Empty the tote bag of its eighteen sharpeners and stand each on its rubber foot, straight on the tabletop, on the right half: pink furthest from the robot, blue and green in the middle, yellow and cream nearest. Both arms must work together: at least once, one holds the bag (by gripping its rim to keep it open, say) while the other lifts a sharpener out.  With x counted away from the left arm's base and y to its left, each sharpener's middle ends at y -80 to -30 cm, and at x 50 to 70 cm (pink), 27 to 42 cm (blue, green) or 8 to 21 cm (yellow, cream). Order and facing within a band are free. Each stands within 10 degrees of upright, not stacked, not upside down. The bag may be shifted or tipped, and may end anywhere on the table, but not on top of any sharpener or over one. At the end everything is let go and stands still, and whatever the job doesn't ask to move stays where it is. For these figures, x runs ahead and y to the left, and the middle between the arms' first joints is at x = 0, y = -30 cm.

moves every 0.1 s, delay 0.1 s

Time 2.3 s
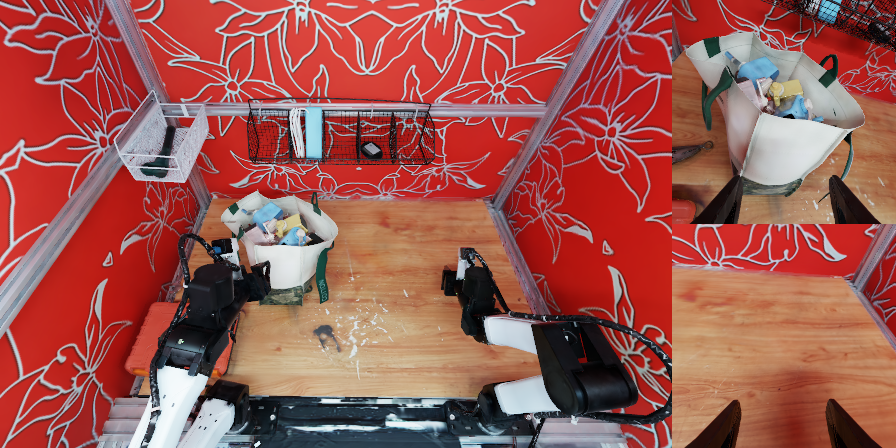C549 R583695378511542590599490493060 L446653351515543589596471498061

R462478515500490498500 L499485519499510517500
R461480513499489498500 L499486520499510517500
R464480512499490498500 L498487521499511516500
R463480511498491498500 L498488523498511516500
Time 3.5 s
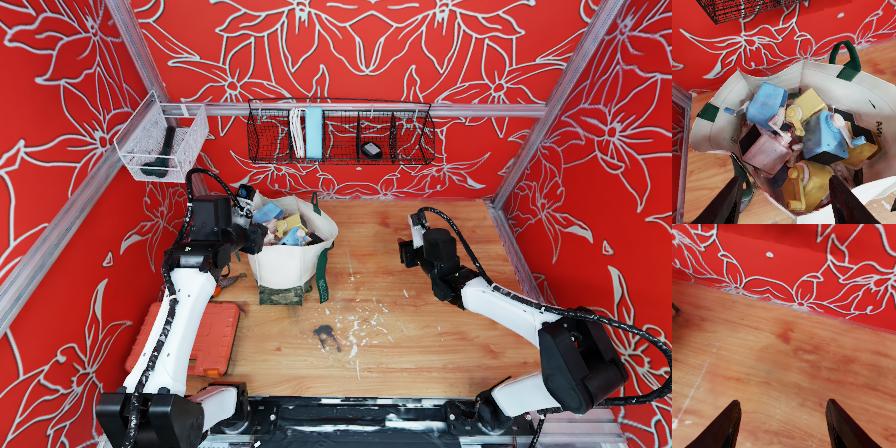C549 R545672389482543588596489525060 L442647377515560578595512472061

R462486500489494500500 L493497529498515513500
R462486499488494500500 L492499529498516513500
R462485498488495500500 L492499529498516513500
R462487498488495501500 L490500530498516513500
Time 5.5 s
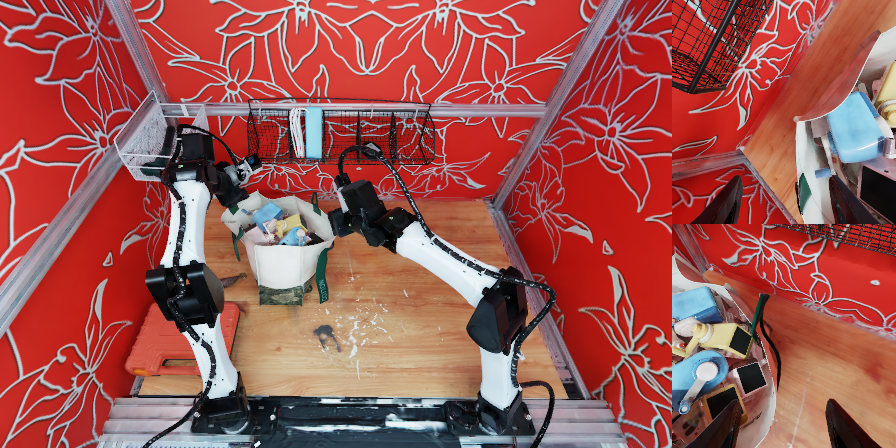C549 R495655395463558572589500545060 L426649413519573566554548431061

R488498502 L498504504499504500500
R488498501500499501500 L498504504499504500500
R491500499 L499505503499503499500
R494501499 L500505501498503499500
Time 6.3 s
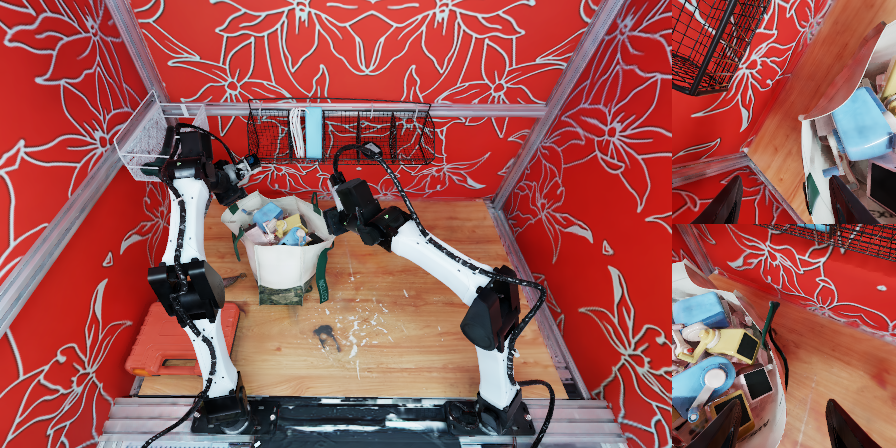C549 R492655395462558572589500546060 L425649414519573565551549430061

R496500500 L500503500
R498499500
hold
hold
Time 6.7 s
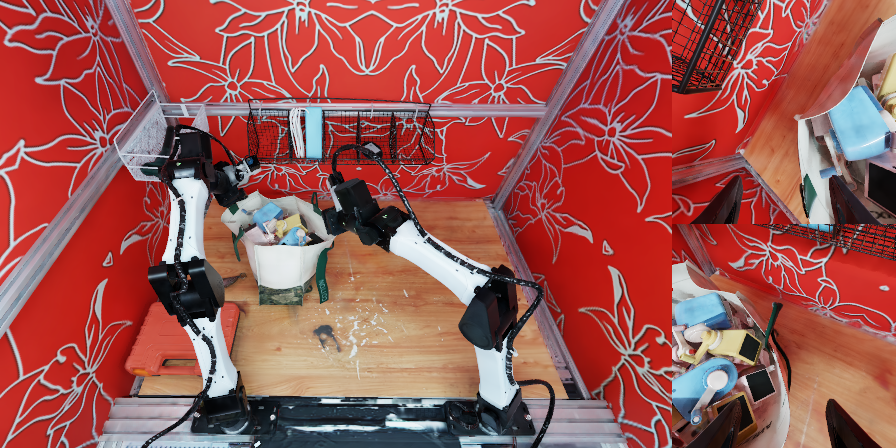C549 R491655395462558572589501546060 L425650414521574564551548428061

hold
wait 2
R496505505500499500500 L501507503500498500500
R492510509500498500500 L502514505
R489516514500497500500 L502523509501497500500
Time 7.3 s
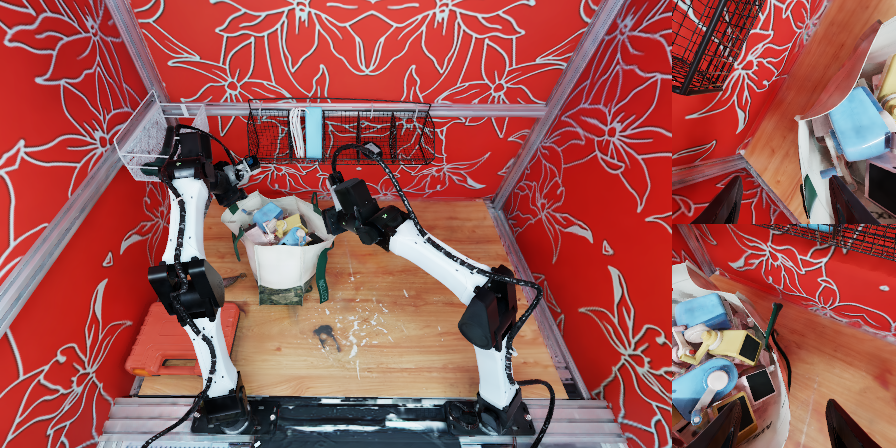C549 R491655396462558572589501546060 L425651414521574564551548428061

R488520516501497500500 L502523511502496500500
R488519516502497500500 L502515513504496501500
R490516515503497501500 L504506515506497502500
R492513515504498502500 L505505516506497502500
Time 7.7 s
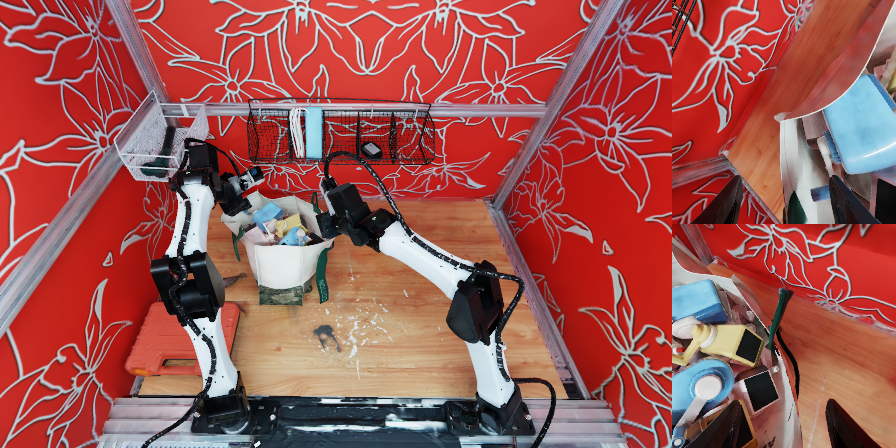C549 R487664399462561570588500548060 L425662416521576561552544427061

R493512515504499502500 L504511515505497501500
R496513515503499501500 L503514513503497501500
R498517513 L502515512502497501500
R500512510 L502510510502497501500
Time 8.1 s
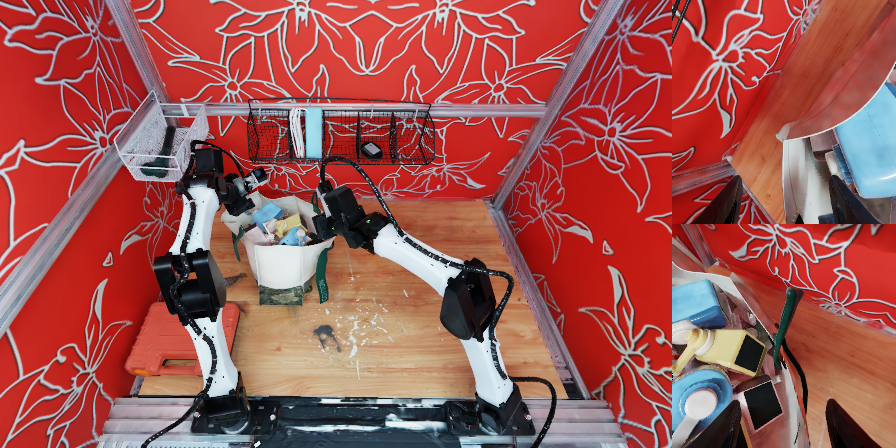C549 R484668402460559570587501549060 L426665420520574564552547429061

R501505508 L502508507
R502501506502499501460 L502507504500498500460
R502500505502499501460 L501506503500498500460
R502501505502499500460 L501507502500498500460
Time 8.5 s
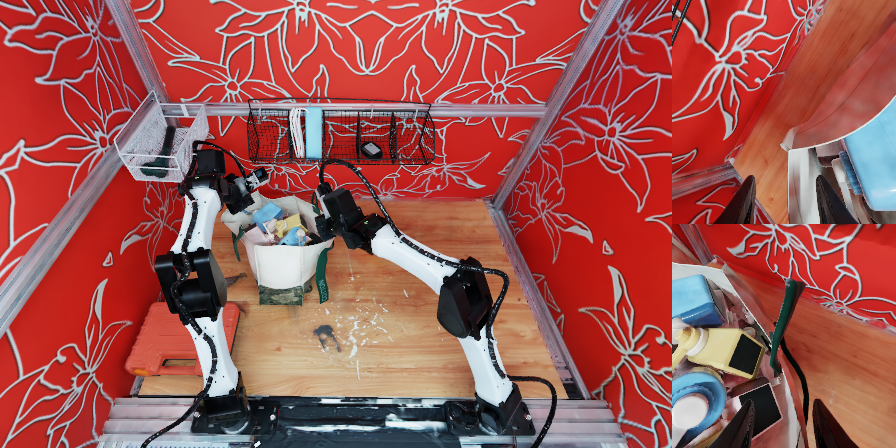C549 R484670403460559571587501548031 L426666421520573565552548430032

R501503502501499500479 L501506502500498500478
R500503500500499500488 L501505502500498501491
R501502502501501501490 L496501503501497502500
R501501502501501501490 L495501503501497502500
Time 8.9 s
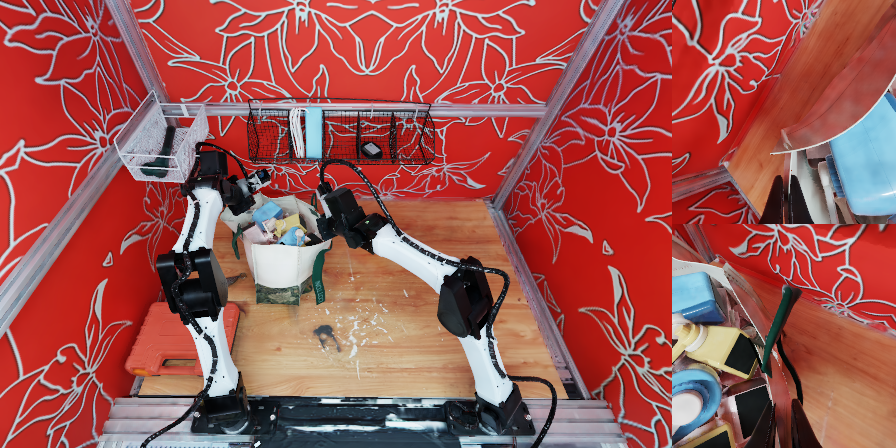C549 R484670403459559570586500551010 L428667421522574564552547429004

R501499502501501501490 L495499503501498502500
R503497502501499501490 L496499496501494502496
R504496502501496501490 L496498489501491502496
R506496502501491501490 L496497478501486502496
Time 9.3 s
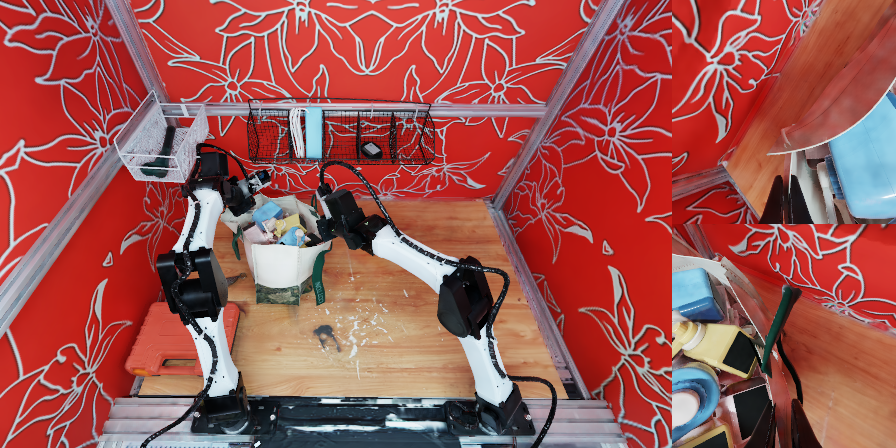C549 R484672403459559570586500551010 L428669421520573565553547430004

R509493503501487501490 L497495469500482501496
R510492500501484500490 L498496460498480499496
R511493496500483497491 L500498454495479496496
R512494494501482495491 L503501450493479493496
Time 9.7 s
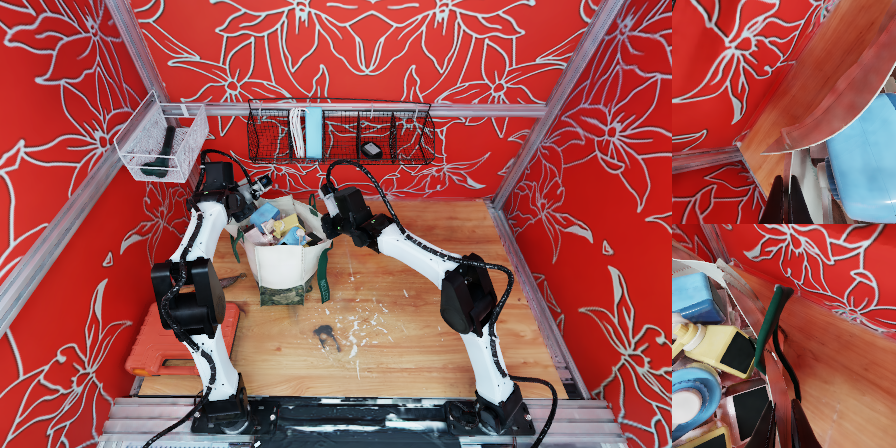C549 R484672406448556565580505560010 L426667416506569572558556441004

R513494494501481495491 L506501449493479492497
R514495493501481495491 L509501449494479492497
R514495493501481494491 L511501449494479491497
R513495493502481494491 L513500449495480491497
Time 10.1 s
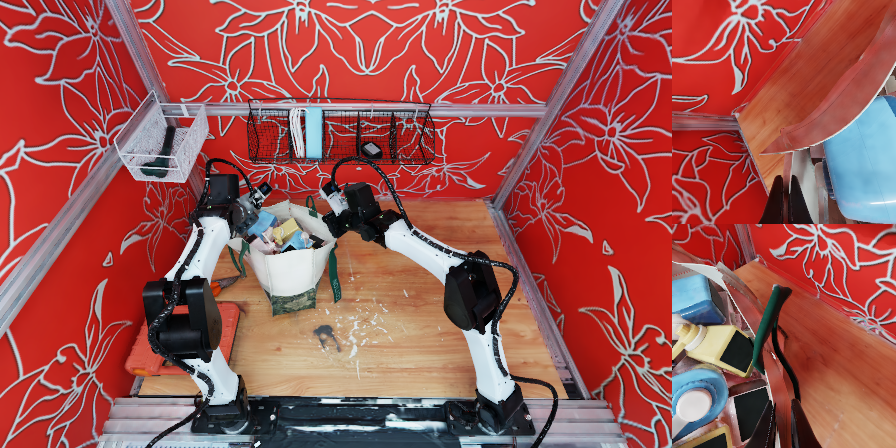C549 R485672405437555554568506573010 L426667405492569572567557453004

R512494494502481494491 L513500450495480491497
R510495493502481495491 L513500450495480491497
R509497494501481495491 L513500451496480491497
R506501495501480496491 L512500451497480492497
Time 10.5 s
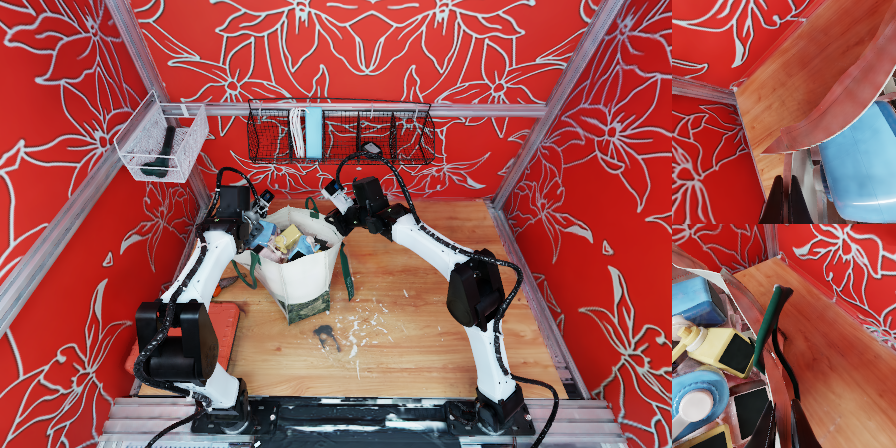C549 R487670403429555544555504583010 L428667394481570569575556464004

R504503494501480496491 L512500450497480492497
R504503493501480496491 L513500451497481492497
R504503492501481497491 L514500451497482492497
R504503492500483497491 L514500456498484492497
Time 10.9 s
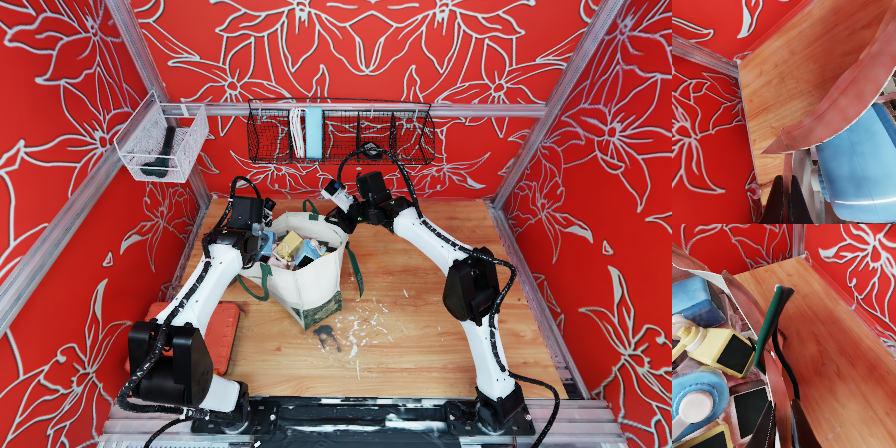C549 R486670403423556531539503592010 L430667383469570564580556478004

R505503492500485497491 L513499460498486493497
R505503494500490498491 L510499470498490493497
R506503495500494498491 L508499478499494493497
R506503496499496498491 L506499483499497493540
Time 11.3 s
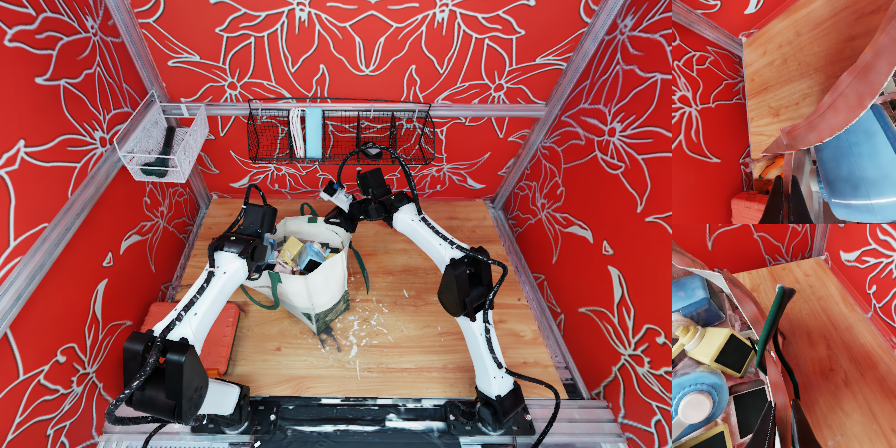C549 R486670401420556523529502596010 L433667375462570560582555487004

R506502497499497498491 L506499486499498493540
R506502498499497498491 L506499487498499494533
R506503497499497498491 L504498488498501496508
R506503497499497498491 L503498491498501498500
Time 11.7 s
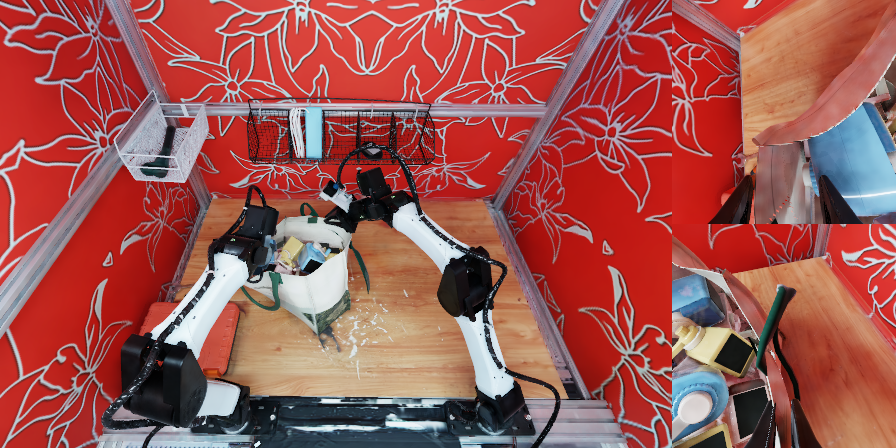C549 R486670401420556522528502596010 L434668373463572560586551491048

R506502497 L502498494
R506502497 L501500497
R505502497
R505502498 L502491497
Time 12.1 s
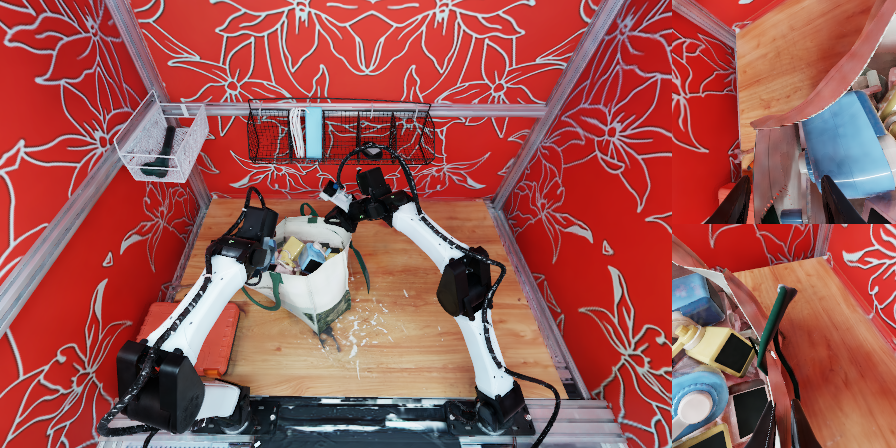C549 R486670401420556522527502596010 L434668371465573558586549490049

R505501498 L504482495
R505501498 L507469490501501500500
R505501498 L508460487
R505502497 L512460485500501495540
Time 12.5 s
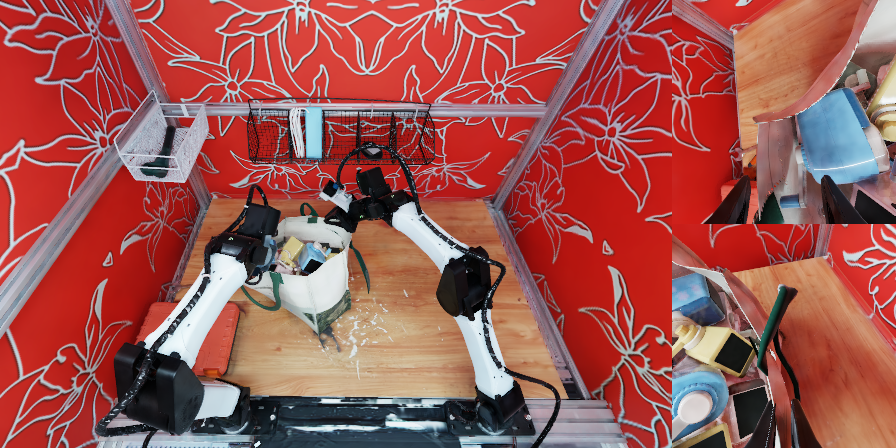C549 R486670401420556521527501596010 L437663369467574559586549487049

R505501498 L515465485497502492540
R505502498 L520475484493505488524
R506502497 L526484482489508485500
R505502498 L530494479485510483500
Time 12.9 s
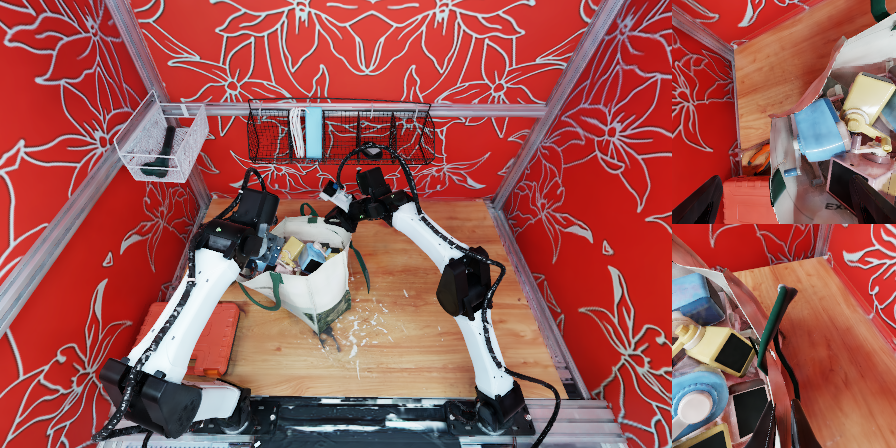C549 R486670401420556521527501596010 L442649365476576561590540485090

R505502497 L531500478484510483500
R505502497 L524504481486508487500
R506502497 L522505483488506488500
R506502497 L519504486490505489500
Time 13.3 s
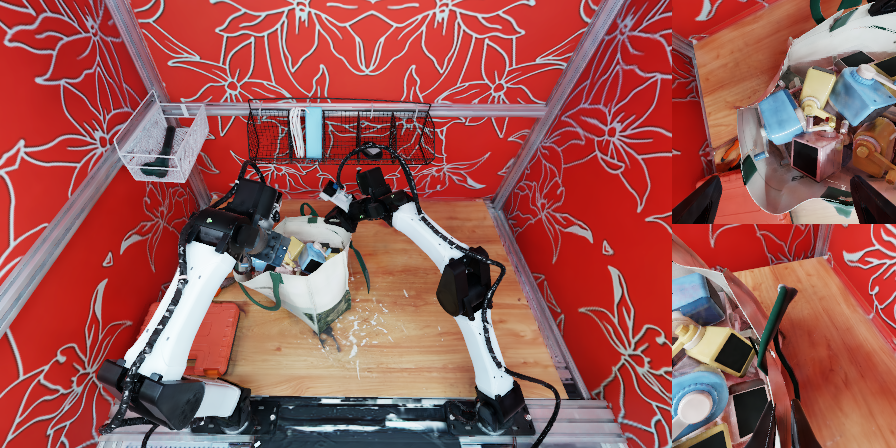C549 R486670401420556521527501596010 L450646360494584553593524473091

R506502497 L519502489492504489500
R506502497 L516500492494503490500
R506502497 L513500495495503492500
R506502497 L512500497496502493500
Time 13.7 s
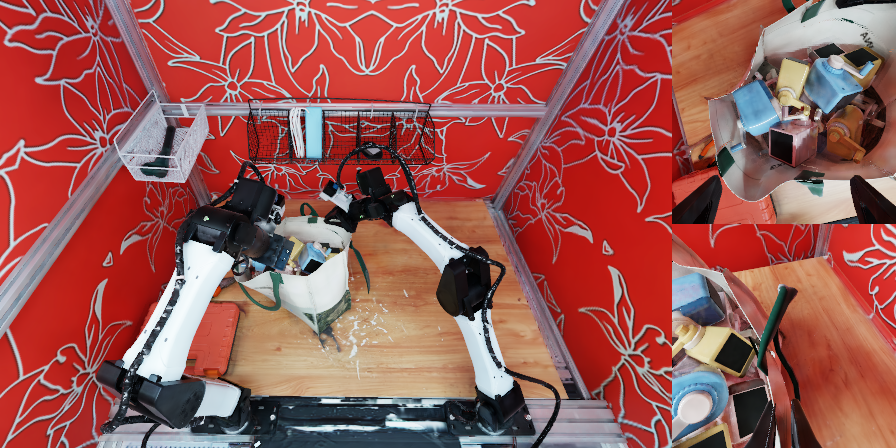C549 R486670401420556521527501596010 L454646355504588547594512469091

R506502497 L511500499497502494500
R505502497 L511500500497501494500
R506502497 L511499500498501493500
R506502497 L510499500498501494500
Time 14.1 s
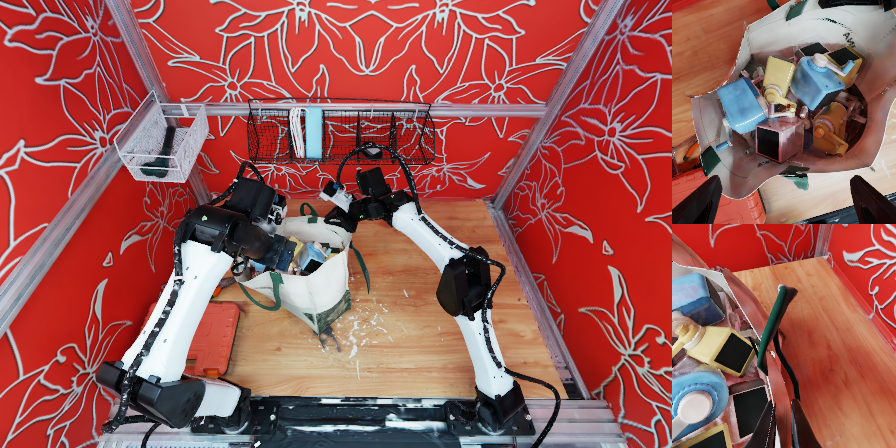C549 R486670401420556521527501596010 L457646354511589545594505467091

R505502497 L508499501499501496500
R505502497 L505499502
R506502497 L504499503
R506502497 L503499504
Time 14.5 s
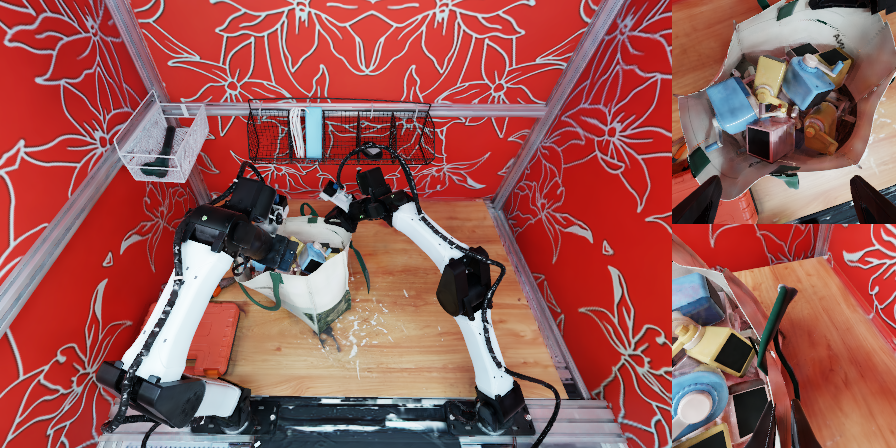C549 R486670401420556521527501596010 L459646353514589543594501467091

R505502497 L502499504
R505502497 L502499504
R506502497 L502499504
R505502497 L501500503
R505502497 L501501502
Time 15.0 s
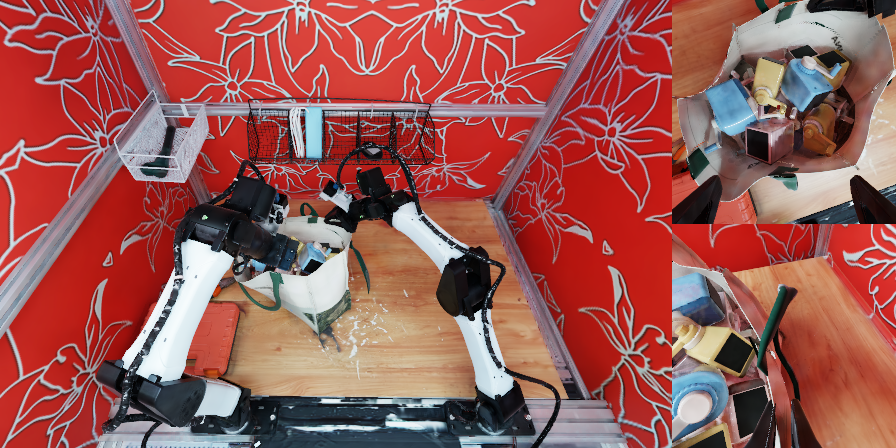C549 R486670401420556521527501596010 L459645353515589544594501467091

R505502497
R506502497
R506502497
R505502497
